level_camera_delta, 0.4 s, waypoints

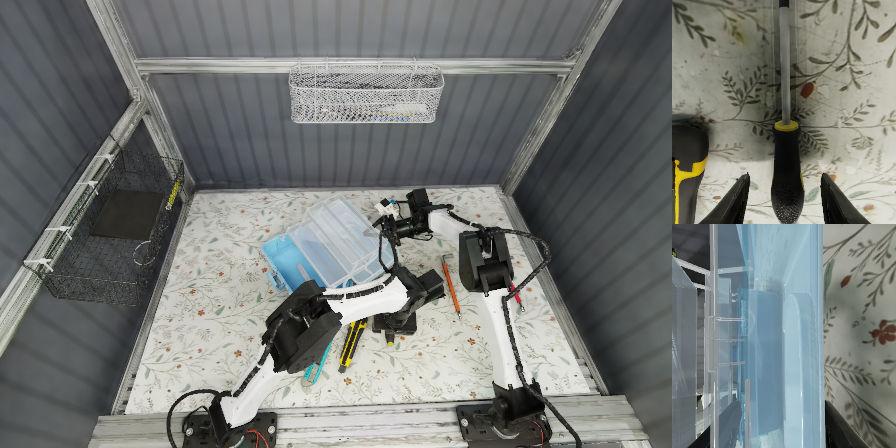R 109 828 623, -95 30 -9, 28 94 18, 53. L 145 850 342, -1 100 7, 100 2 -6, 49. Camera 879, 0 77 63, 100 -1 0

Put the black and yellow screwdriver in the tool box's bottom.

R500500500500500500496 L500509497500499500501
